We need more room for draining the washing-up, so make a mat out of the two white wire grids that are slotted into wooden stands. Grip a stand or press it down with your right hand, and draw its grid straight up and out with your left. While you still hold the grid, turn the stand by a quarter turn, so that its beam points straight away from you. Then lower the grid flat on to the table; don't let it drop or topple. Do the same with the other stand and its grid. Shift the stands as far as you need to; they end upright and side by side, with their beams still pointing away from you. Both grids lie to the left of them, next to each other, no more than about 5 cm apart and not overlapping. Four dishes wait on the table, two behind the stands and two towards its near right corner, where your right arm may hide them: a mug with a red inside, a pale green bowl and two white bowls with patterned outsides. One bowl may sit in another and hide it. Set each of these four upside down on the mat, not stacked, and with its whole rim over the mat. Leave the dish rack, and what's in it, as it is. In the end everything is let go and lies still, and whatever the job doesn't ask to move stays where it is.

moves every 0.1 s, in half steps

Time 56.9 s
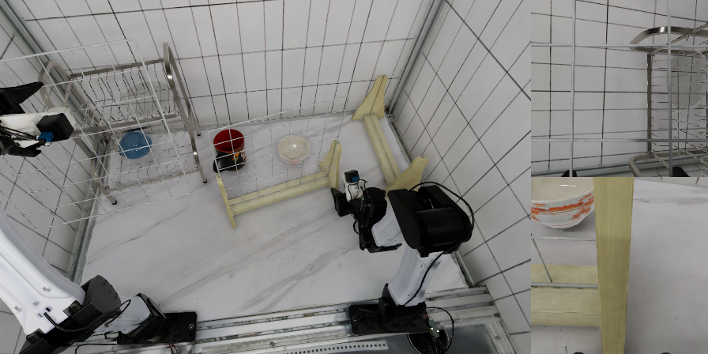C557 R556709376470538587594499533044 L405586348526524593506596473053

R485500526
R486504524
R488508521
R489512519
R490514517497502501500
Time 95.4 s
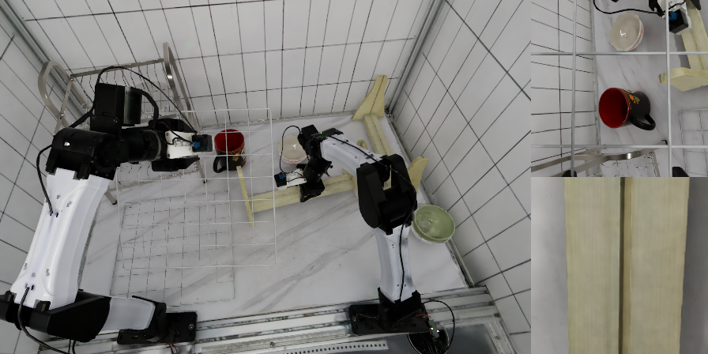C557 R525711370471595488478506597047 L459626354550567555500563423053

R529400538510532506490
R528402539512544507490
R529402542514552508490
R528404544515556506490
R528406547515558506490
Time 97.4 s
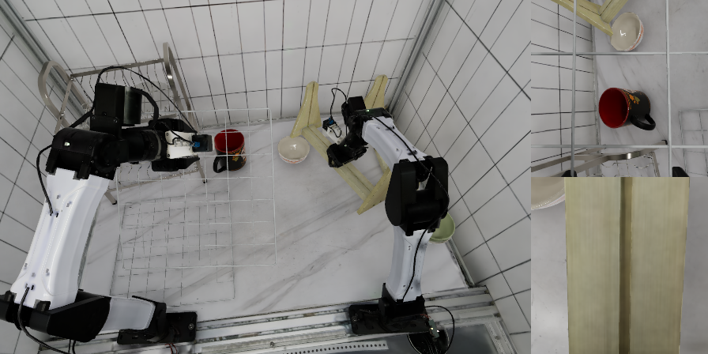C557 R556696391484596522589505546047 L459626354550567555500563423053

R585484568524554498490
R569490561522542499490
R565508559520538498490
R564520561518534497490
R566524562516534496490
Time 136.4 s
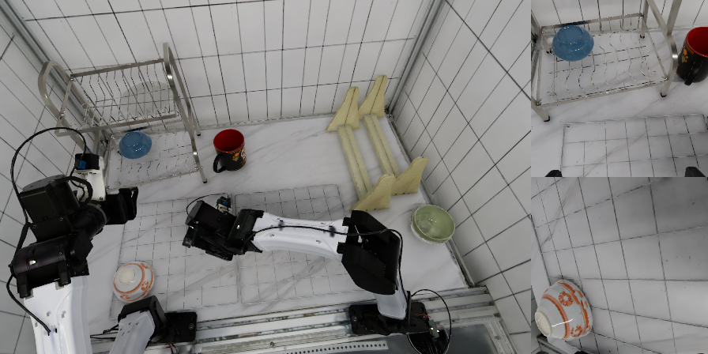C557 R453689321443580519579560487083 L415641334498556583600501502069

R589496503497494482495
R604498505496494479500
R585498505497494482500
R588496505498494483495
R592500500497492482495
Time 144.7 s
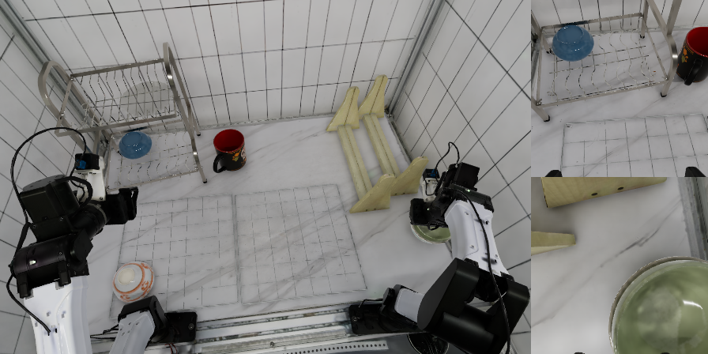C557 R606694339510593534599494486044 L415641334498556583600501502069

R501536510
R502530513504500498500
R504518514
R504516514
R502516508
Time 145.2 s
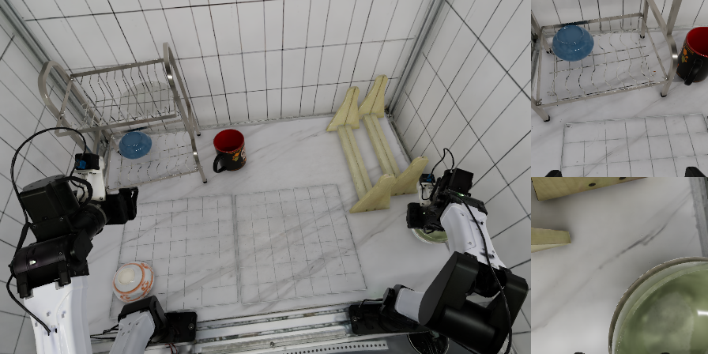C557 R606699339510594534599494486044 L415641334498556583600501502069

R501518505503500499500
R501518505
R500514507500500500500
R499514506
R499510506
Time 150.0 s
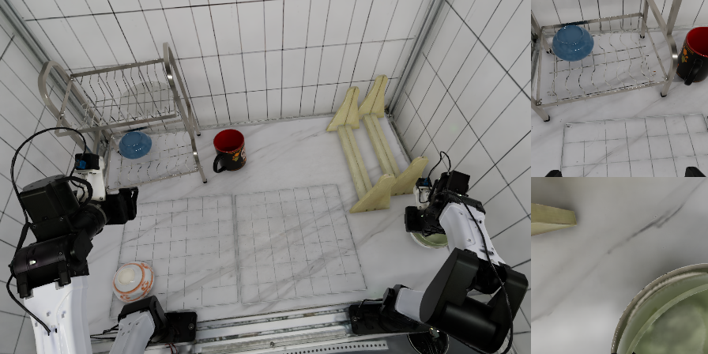C557 R603700336506596528599498487004 L415641334498556583600501502069

R504392505
R512376516508500493497
R513374517509498492497
R485382498513490489497
R458390478516482488497
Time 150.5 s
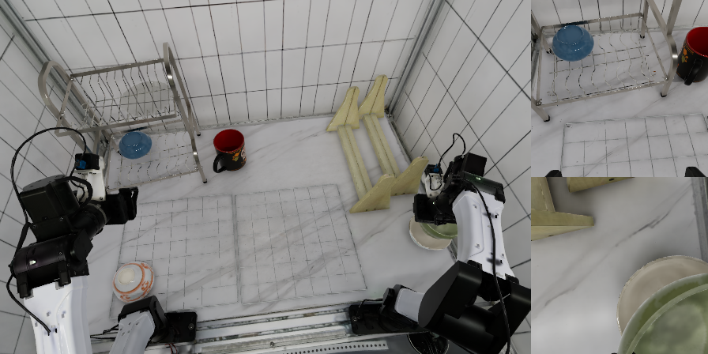C557 R601684335504596528599499488004 L415641334498556583600501502069

R433416464516474488497
R427436467515470490497
R428458472512470491497
R428480477509468492497
R426490480509468492497
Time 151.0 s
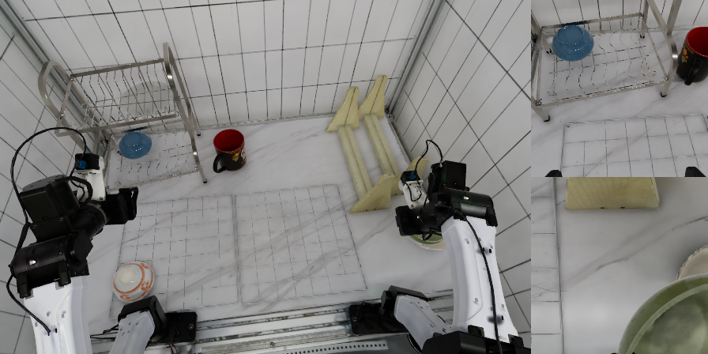C557 R584678326498595531599499511004 L415641334498556583600501502069

R434488487512470491497
R436492499517470491497
R438496510520468493497
R457494519520478493497
R485508530522492494497
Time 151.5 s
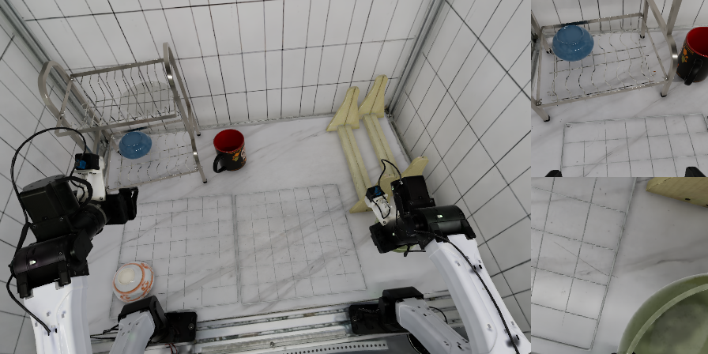C557 R569683321489595528594500535004 L415641334498556583600501502069

R503522539525502493497
R509538540525504493497
R508542542525502493497
R508534546526502494497
R506524550526500494497
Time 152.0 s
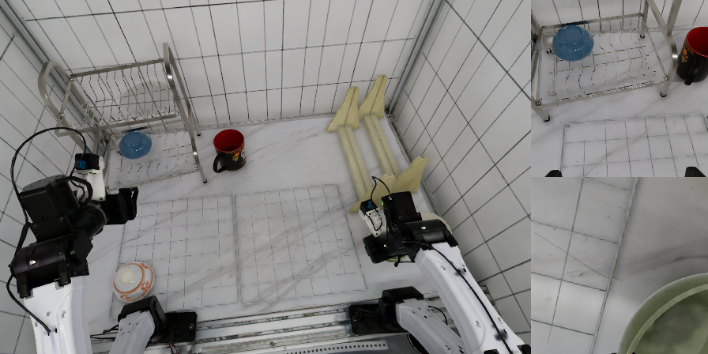C557 R569698318490596526594501534004 L415641334498556583600501502069

R506508550526502494497
R506500550526502494497
R507498548526502494497
R506498545524500495497
R507490543522500494497
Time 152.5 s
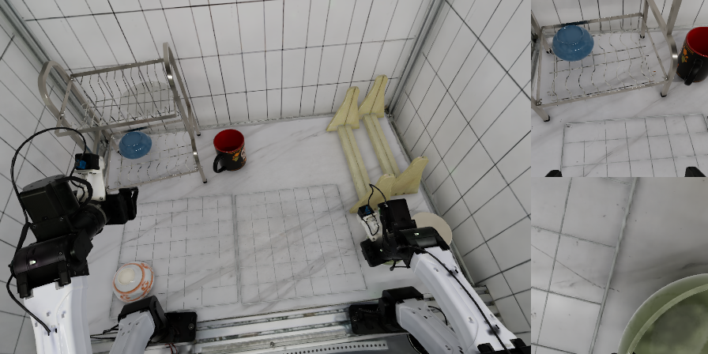C557 R569704319490596528594500534004 L415641334498556583600501502069

R506488541520500493497
R508494535517500494497
R506498529515500495497
R506500526513500494497
R506502522510500494497
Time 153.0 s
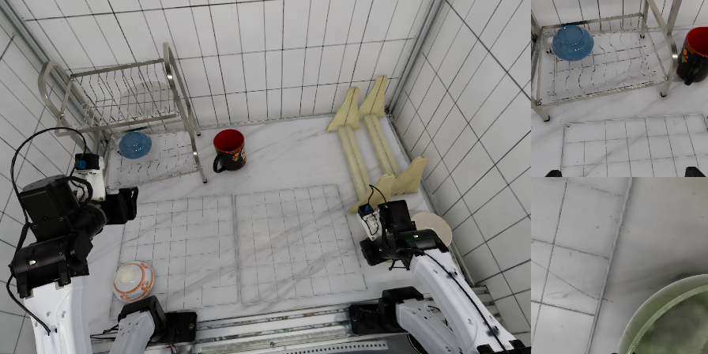C557 R569705321491594532594497533004 L415641334498556583600501502069

R505504519509500496497
R505502519509500496497
R504502516509500496497
R504500516506500497497
R504500516506500497497
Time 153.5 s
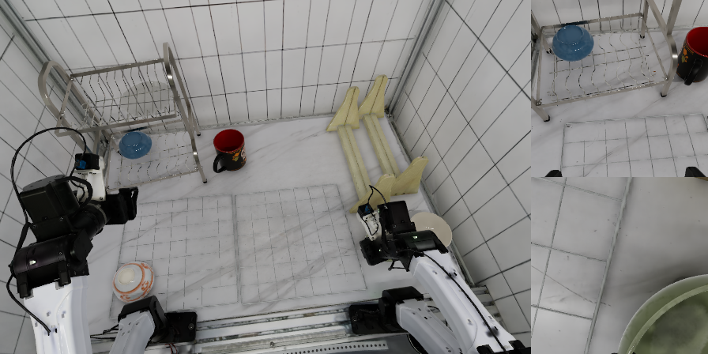C557 R569705322492594533594497533004 L415641334498556583600501502069

R505500515506500497497
R503500515506500497497
R503500515506500497497
R503500515506500497497
R505500515506500497497
R505500515506500497497
R505500515506500497497
R503500515506500497497
R503500515506500497497
R504500514506500497514
R505500512505500496500
R505498512505500496507
R503484518511500497500
R510482519512506495514
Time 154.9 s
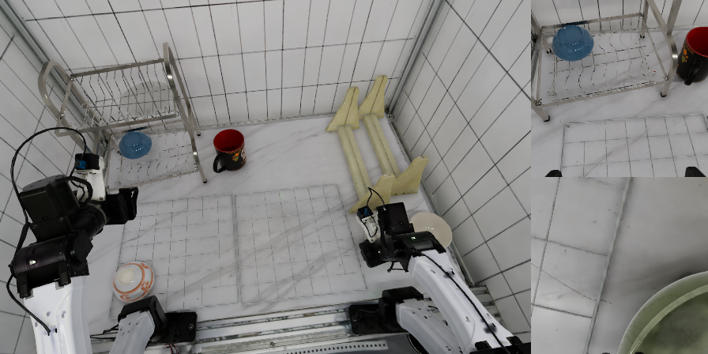C557 R570707320492595531594497533017 L415641334498556583600501502069

R515482518511512493516
R517480522514520487521
R519476527519526483512
R515474530524530479510
R515472534529534478500
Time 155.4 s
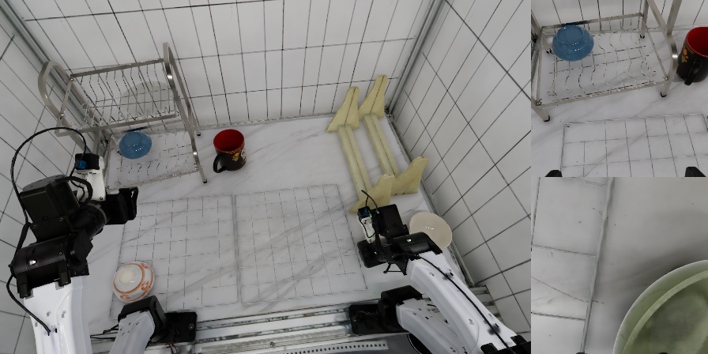C557 R570707320501594534596490525043 L415641334498556583600501502069

R516468537533538475500
R516466540536540474500
R515464541535540476500
R513464542535540476500
R505468542533534480500
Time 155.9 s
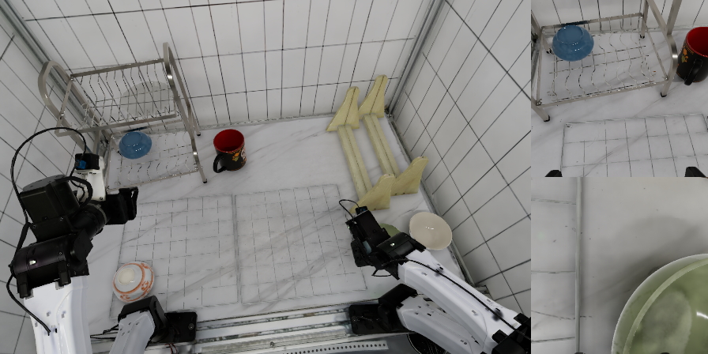C557 R570707322520589541596474509043 L415641334498556583600501502069

R498466547533528482500
R495470548534520490500
R495474548534516494500
R499484546529512498500
R504496537523508500500
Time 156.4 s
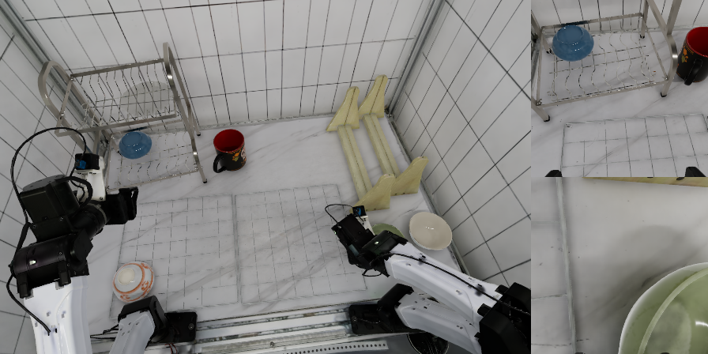C557 R570709324529585545595468499043 L415641334498556583600501502069

R508508530520506498500
R506508529517504498500
R504502528515502497500
R504498525513502498490
R502496524513502498490
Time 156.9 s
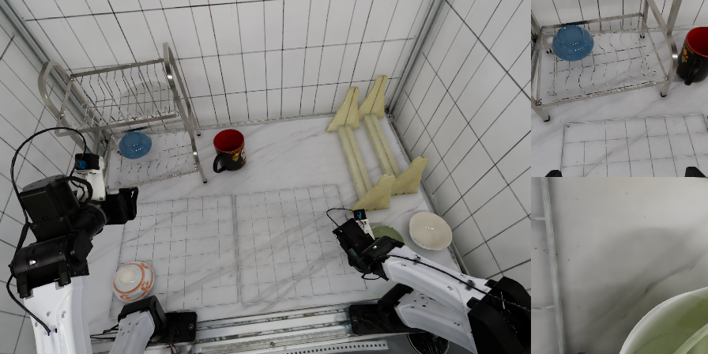C557 R572714325531583547594467497038 L415641334498556583600501502069

R504498521510502499494
R503504515507502500500
R503506511
R504510505503500499494
R503512502502502501494
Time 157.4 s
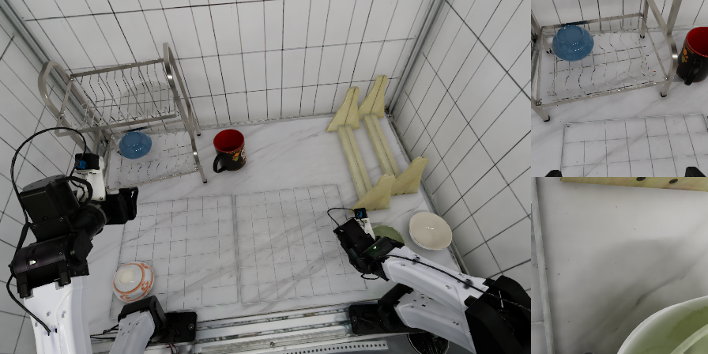C557 R573713327533580550593464495032 L415641334498556583600501502069

R502512501
R497514501
R498514499
R498514499
R498514499
R498514499
R497514498
R497514498
R497514498
R497514498
R497514498
R497514498
R497514498
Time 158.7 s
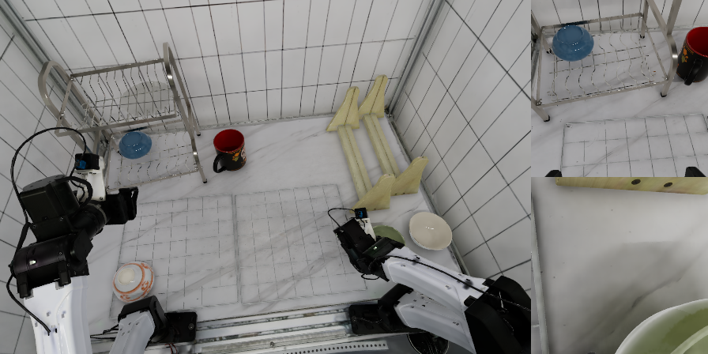C557 R573713327534579551593464495030 L415641334498556583600501502069

R497514498497502505470
R497514498497502505470
R493516492495502509483
R492518491493502508484
R492518491493502508484
R500512479488502505490
R506506469483502502490
R504480470482502503490
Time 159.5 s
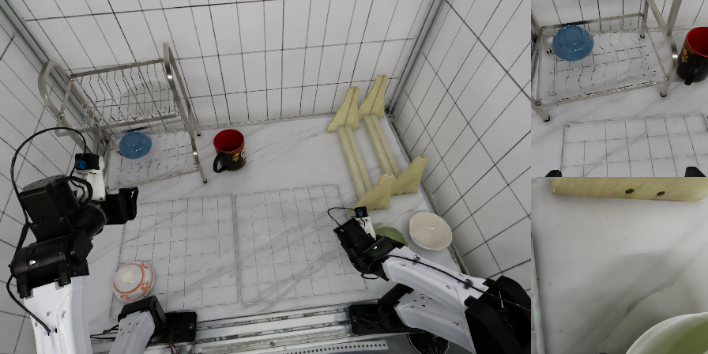C557 R574712328535578551593463495017 L415641334498556583600501502069

R503458471484502504490
R492432482490504510490
R483410502499508513490
R451388529513508526490
R426382543518508536490
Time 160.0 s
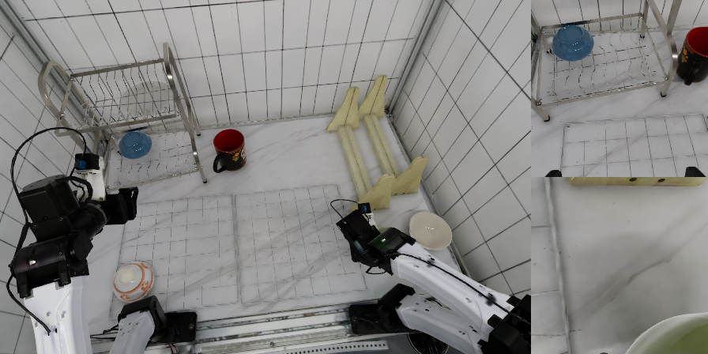C557 R569703325527586544596472496016 L415641334498556583600501502069

R404388546519506546490
R388392548519506551490
R392410546516508548490
R399422543515508546490
R409430542514508543490
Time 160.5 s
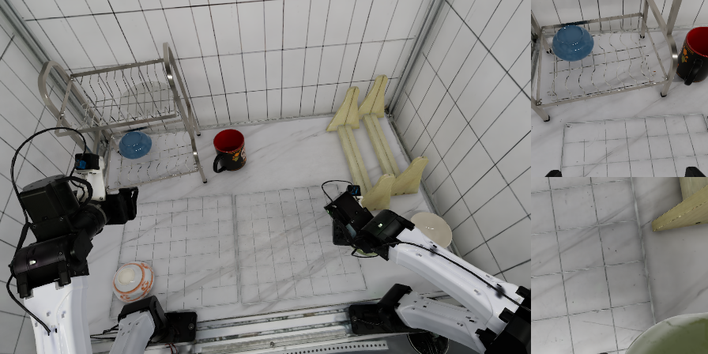C557 R551691330504589546600499493016 L415641334498556583600501502069

R406432547518508545490
R397428554520506549490
R399428555523506548490
R395426557524506551490
R390422558523506553490
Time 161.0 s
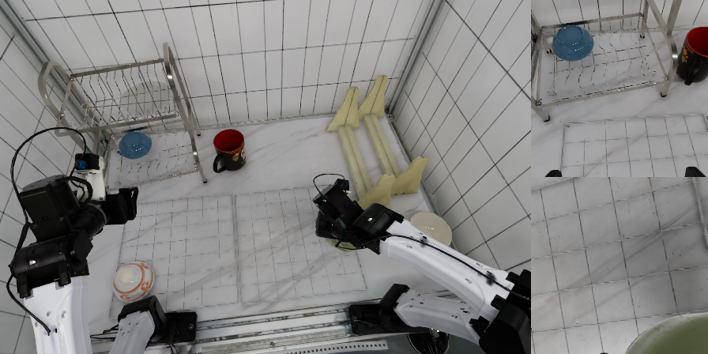C557 R537688333486588546597521490016 L415641334498556583600501502069

R394422559524506551490
R389420560524506554490
R384416560522506557490
R390416558522506554490
R386410561522506557490
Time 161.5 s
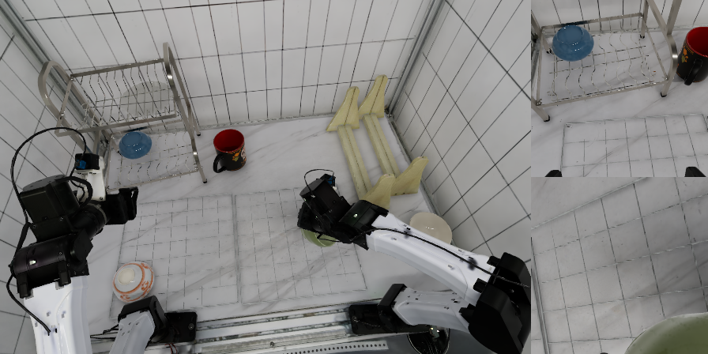C557 R522686338469583547590541487016 L415641334498556583600501502069

R381406561525506561490
R390408558524504558490
R385402558525504561490
R381398558524504562490
R401402551523504553490
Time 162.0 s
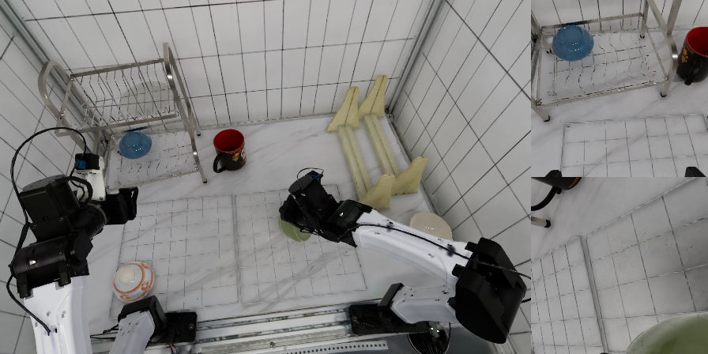C557 R507684342452573549578561484016 L415641334498556583600501502069

R415402547523504548490
R408394551524504554490
R391388557525504561490
R404394550523504553490
R417392544523502548490
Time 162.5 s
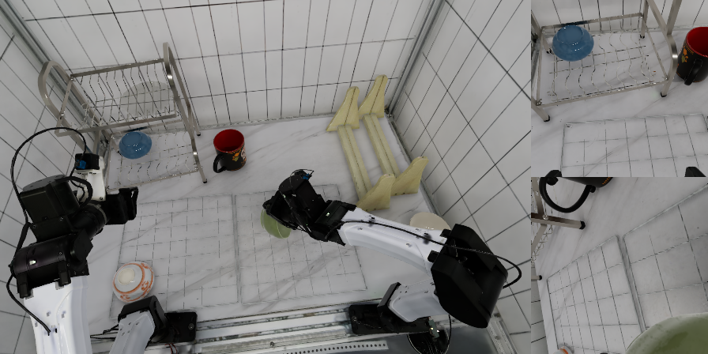C557 R496684345442565549566573482016 L415641334498556583600501502069

R408380546523504555490
R419384543525504549490
R403384548525504556490
R415386543524502554490
R400378548524502562490
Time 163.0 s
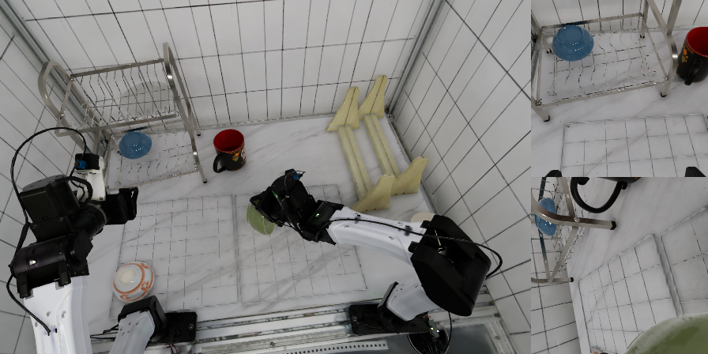C557 R487682349433555551553583481016 L415641334498556583600501502069

R419378541524502554490
R406370542525504561490
R423372536524502554490
R432376534525502549490
R422376538523504555490
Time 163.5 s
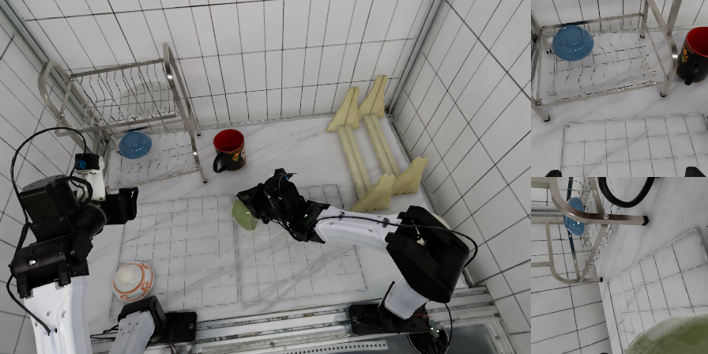C557 R478679352426543552539590480016 L415641334498556583600501502069

R403372543524504567490
R412378537522502561490
R436378530523502553490
R432370530525504561490
R439368529525504556490
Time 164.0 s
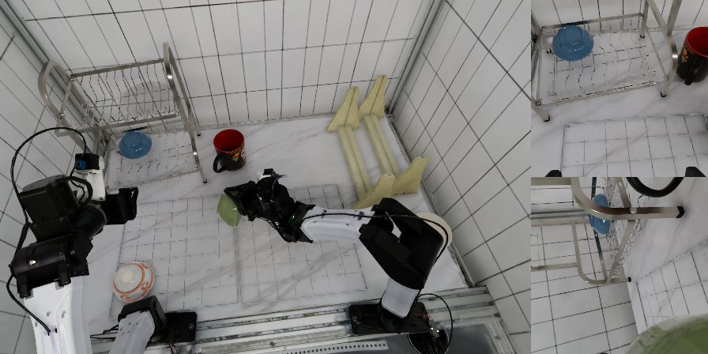C557 R467678355421530553523595480016 L415641334498556583600501502069

R418378533525504565490
R412390532522504570490
R397390537522504582490
R405408532521504579490
R417418528520504577490
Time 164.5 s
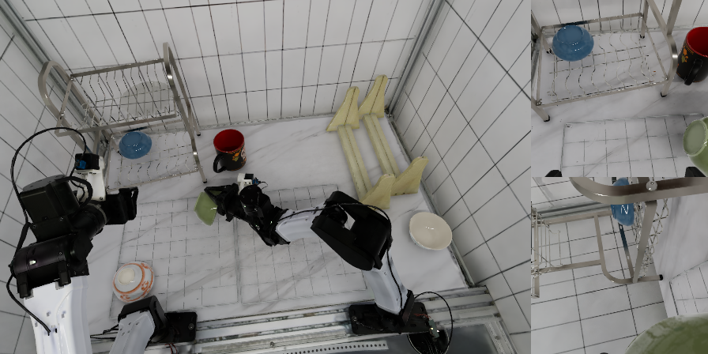C557 R451684359416512552501598478016 L415641334498556583600501502069

R438410524521506568490
R454410519523506560490
R468412516523506553490
R476418514523506548490
R484432512521506540490
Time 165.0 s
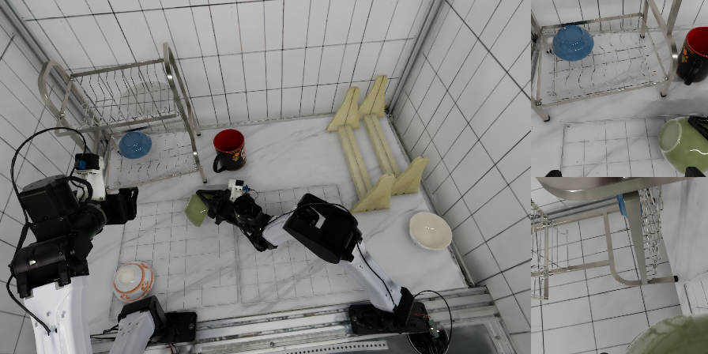C557 R444691361415500553487597479016 L415641334498556583600501502069

R491440508519506534490
R491440508519506534490
R491446508519506532490
R491458508516506528490
R492470507513506521490
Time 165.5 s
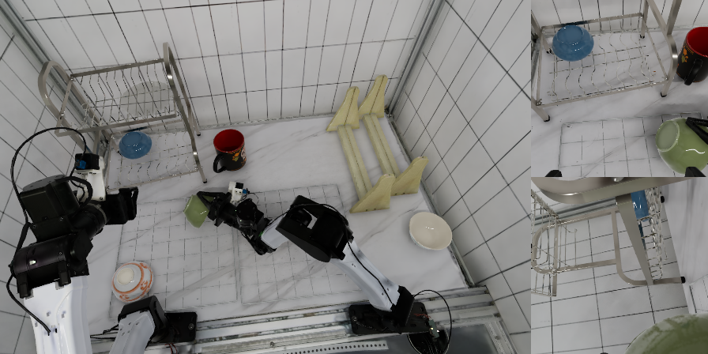C557 R444692361415492553480596482016 L415641334498556583600501502069

R491480508512506516490
R491486508509504512490
R489490507508504509490
R492496507506506506490
R492504507503506502490
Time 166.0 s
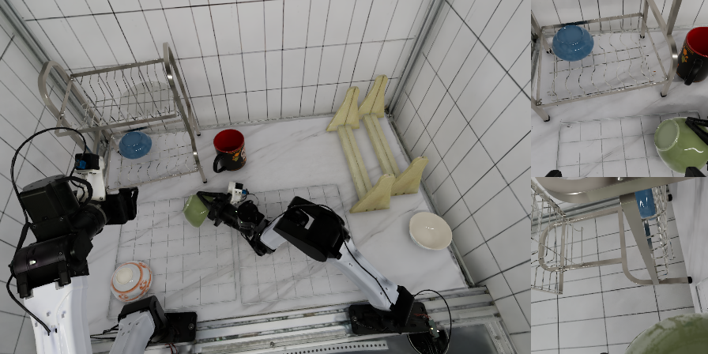C557 R444692361416488553476596483016 L415641334498556583600501502069

R492508507
R492510507
R492512507501504498490
R492516507
R492516507
R492516507
R492516507
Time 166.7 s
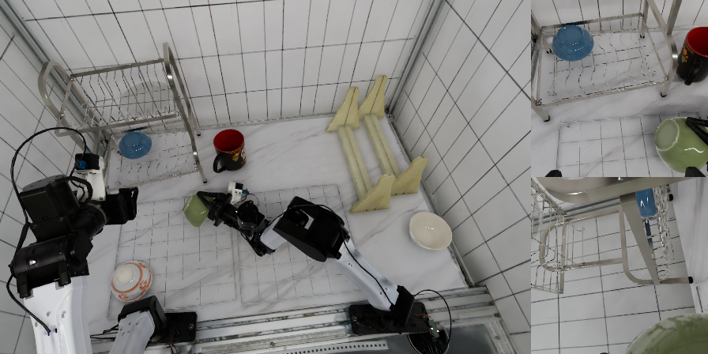C557 R444692361416488553476596484016 L415641334498556583600501502069

R492516507
R494516506
R496514502500504496490
R499514502500504496490
R500514500
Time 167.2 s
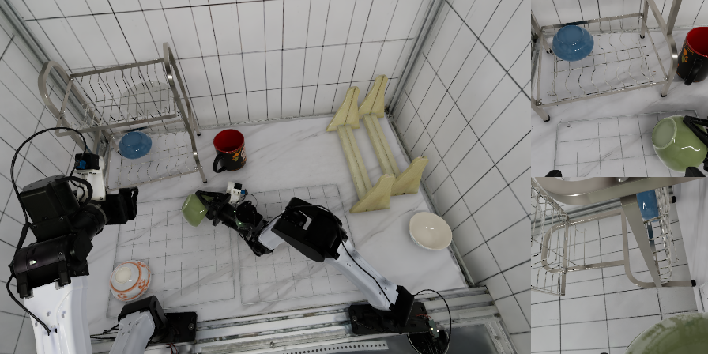C557 R443692362417486554474595485016 L415641334498556583600501502069

R500514500
R500514500
R500514500
R502514501
R502514501
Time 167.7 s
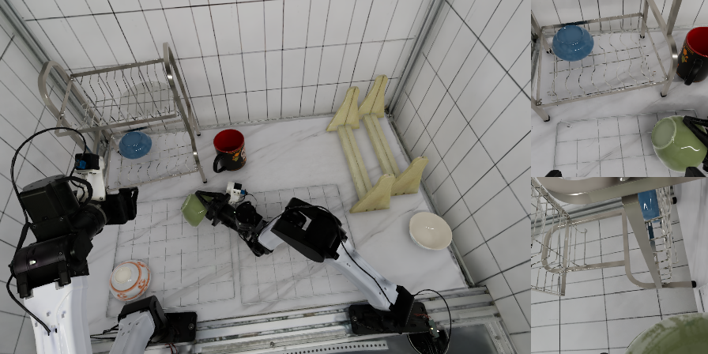C557 R443692362417486554475596485016 L415641334498556583600501502069

R502514501
R502514501
R502514501
R502510501
R502510501
R502510501
R502510501
R502510501
R502510501
R502508501
R500508500
R500510500
R500508500
R500508500
R501512498496500495490
R503518499495498493490
R507522500495500493490
R513526501494500490490
R517528498495500488508
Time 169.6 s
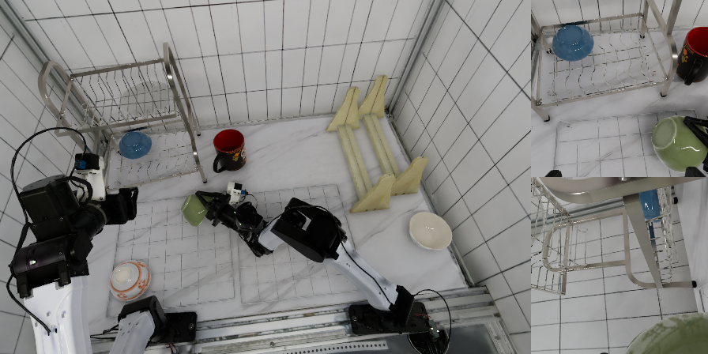C557 R443692361417485554474596486016 L415641334498556583600501502069

R521530500495500485500
R522534501494500483514
R521534500492500482500
R519530499490498481500
R510512490493496484493
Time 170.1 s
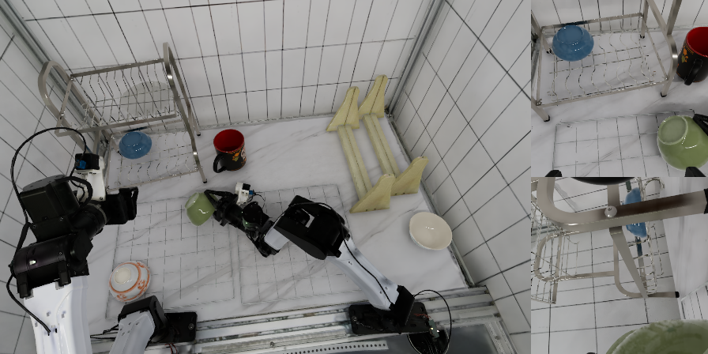C557 R449697363418491557480597486030 L415641334498556583600501502069

R505506484493494480500
R505504487492494477500
R509506489492496474506
R512508491494496471506
R510504490494496471510
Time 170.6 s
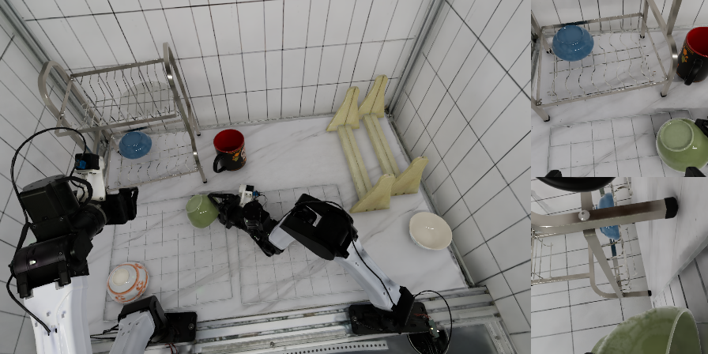C557 R452701362418507557495598482034 L415641334498556583600501502069

R503480488494494478506
R499470486494494478509
R497458485496492484506
R495448485496492486511
R488424488501492494508
